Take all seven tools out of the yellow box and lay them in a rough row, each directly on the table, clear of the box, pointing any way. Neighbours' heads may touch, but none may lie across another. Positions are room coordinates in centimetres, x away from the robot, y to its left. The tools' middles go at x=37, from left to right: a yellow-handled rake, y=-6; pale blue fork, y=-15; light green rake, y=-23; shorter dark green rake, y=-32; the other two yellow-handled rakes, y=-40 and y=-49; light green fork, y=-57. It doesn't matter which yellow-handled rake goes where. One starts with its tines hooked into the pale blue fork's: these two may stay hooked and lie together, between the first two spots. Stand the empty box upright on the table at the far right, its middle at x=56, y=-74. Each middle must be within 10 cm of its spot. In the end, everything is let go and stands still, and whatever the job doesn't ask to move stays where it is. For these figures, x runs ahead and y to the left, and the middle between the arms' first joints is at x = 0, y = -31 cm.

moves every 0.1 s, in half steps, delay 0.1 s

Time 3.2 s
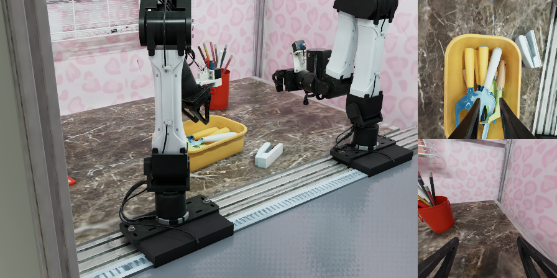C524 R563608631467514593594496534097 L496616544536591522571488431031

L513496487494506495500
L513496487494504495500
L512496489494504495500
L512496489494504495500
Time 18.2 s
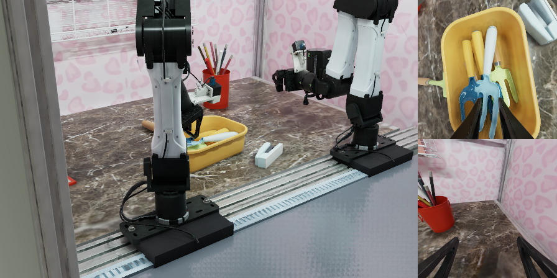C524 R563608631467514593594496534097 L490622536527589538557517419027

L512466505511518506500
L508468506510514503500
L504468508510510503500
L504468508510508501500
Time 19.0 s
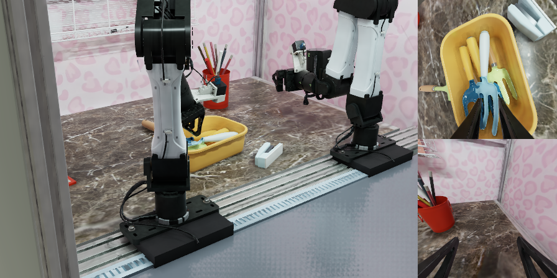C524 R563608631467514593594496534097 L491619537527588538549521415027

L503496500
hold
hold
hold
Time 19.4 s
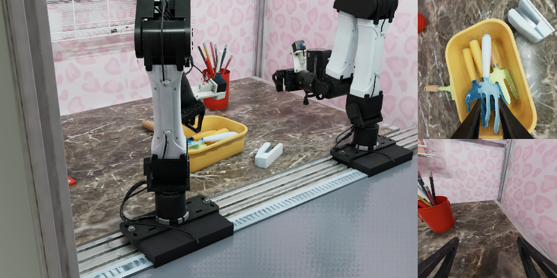C524 R563608631467514593594496534097 L491617537527588539549522416027

hold
L508512515
L516524531501502498500
L520538542
L519546549501502498500
L517546548
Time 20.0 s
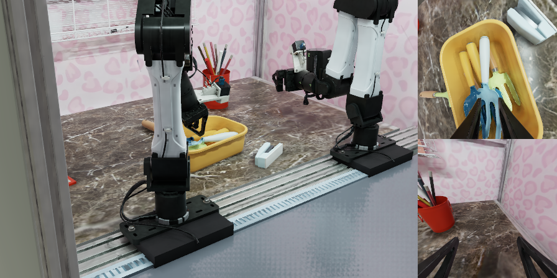C524 R563608631467514593594496534097 L494621539529588537546521414027

L514544546
L511538540506496499500
L507536535506494499500
L504532527503494500500
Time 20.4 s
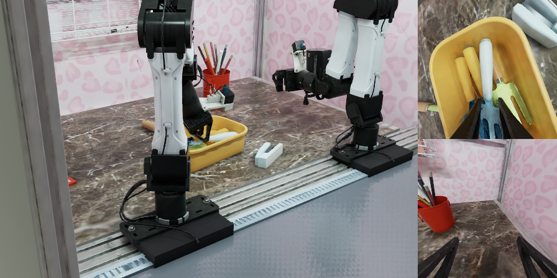C524 R563608631467514593594496534097 L497628545530588537545521413027

L502530520502494501500
L498524512502494501500
L496518507500494503500
L495518503499494502500
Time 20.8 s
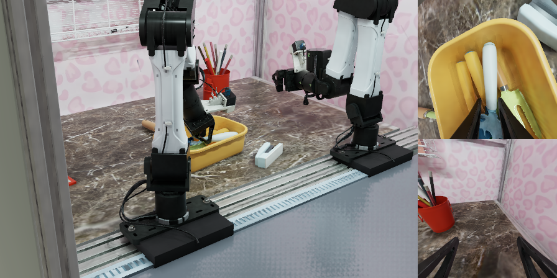C524 R563608631467514593594496534097 L498629548531587539545523414027

L493520499496494502500
L493520499496494502500
L493520496496494502500
L493518496496496502473
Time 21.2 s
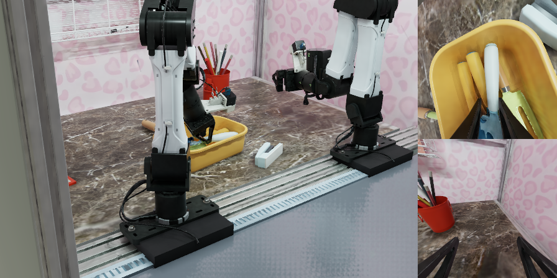C524 R563608631467514593594496534097 L498630548530587539546523414027

L494512498499496502473
L494508501499498502485
L496508499499498502485
L496508499499498502485
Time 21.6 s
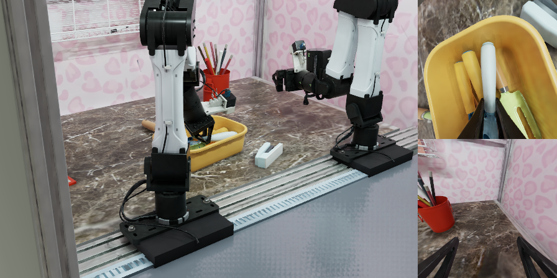C524 R563608631467514593594496534097 L498631548530587539546522414016

L497486500
L500464500
L503440500
L502418501
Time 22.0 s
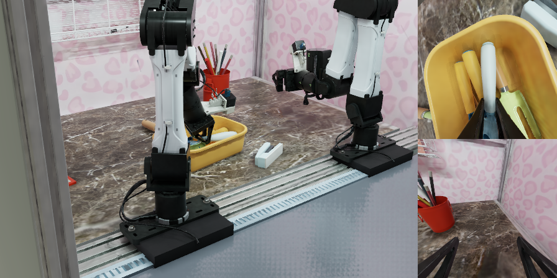C524 R563608631467514593594496534097 L497630547528588537547521414016

L503402503
L503390503507502498490
L504394498507502498490
L502404494505504497490
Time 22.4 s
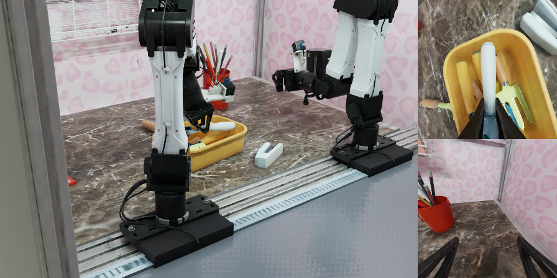C524 R563608631467514593594496534097 L497622548527589537548521415016

L502420494505504497490
L502432494505504497490
L507444495507504495490
L506448499508504496490
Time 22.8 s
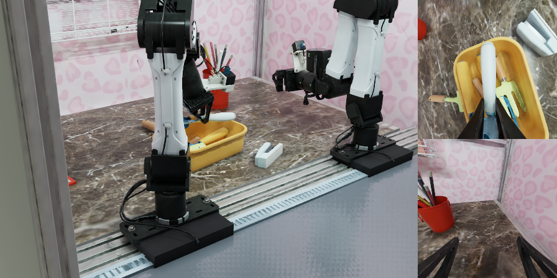C524 R563608631467514593594496534097 L497616547527590535548520414016

L506450502511504496490
L508448506511504496490
L506448508514504496490
L506448508514504496490
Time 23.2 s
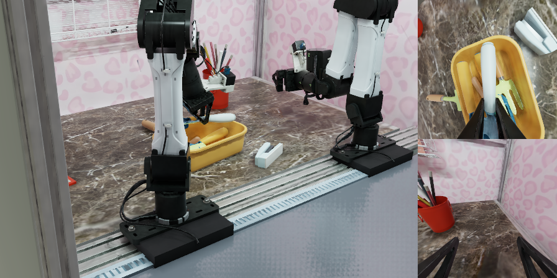C524 R563608631467514593594496534097 L497615546526590534548518414016

L506454508512504495490
L506472505507504495490
L506492502
L504504498
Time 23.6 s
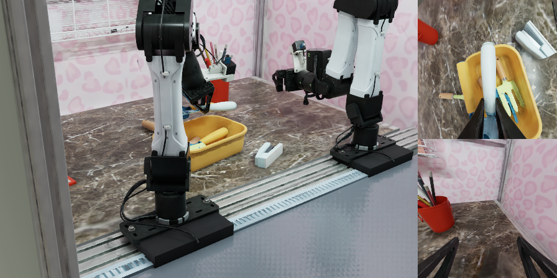C524 R563608631467514593594496534097 L497609548528588539548523415016

L503504497
L501504498
L500504500
L499504502
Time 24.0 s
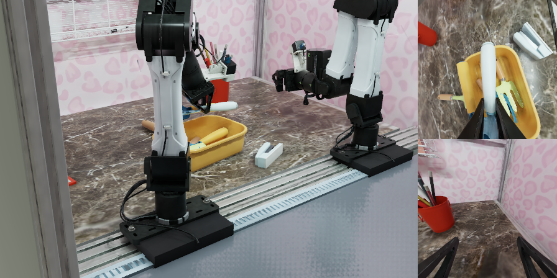C524 R563608631467514593594496534097 L497609547529588539547522414016

L499504502
L500504500
L500504500
L500504500
L500504500
L481498505500490500490
L461490506500478500490
L436486512501464498490
L419482513504452498490
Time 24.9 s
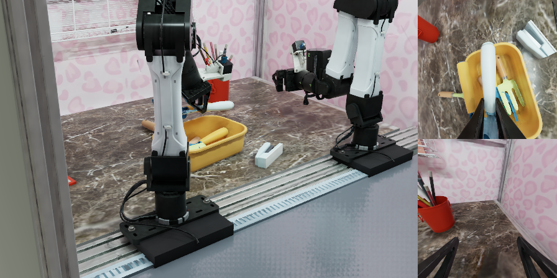C524 R563608631467514593594496534097 L493609548527587540553521418016

L409484515506446499490
L405486517507442501490
L404488519507442501490
L402494518507440501490
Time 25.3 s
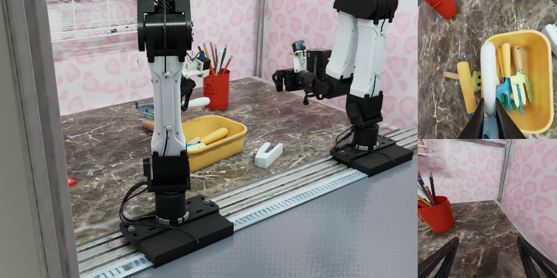C524 R563608631467514593594496534097 L481608550519587545571520432016

L401498516507440501490
L402502518507440501490
L402512518507440501490
L402520518504440501490
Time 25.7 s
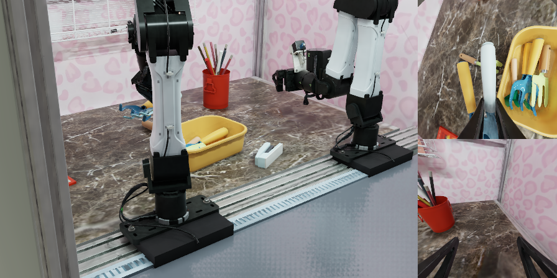C524 R563608631467514593594496534097 L466608552506586551587521455016

L408530517504440501490
L415534515504440501490
L428534515506444502490
L436536512506446502490
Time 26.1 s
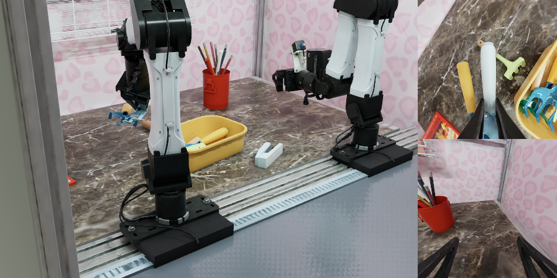C524 R563608631467514593594496534097 L454612555493586551596519480016

L443548510505456504490
L445558509505466504490
L458546507503476505490
L469544506505484507490
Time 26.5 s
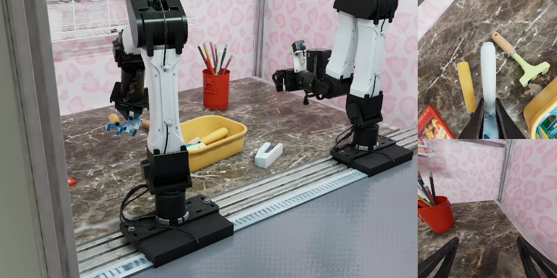C524 R563608631467514593594496534097 L447621556486586549598517498016

L478536508506490508490
L481540507506492508490
L481532505505492507490
L483526504503492505490
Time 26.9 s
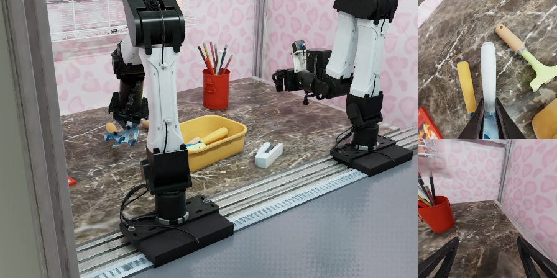C524 R563608631467514593594496534097 L446627556485586549598518499016

L485520506505492507490
L486522504502492507490
L488526498501492506490
L491524498501492506490
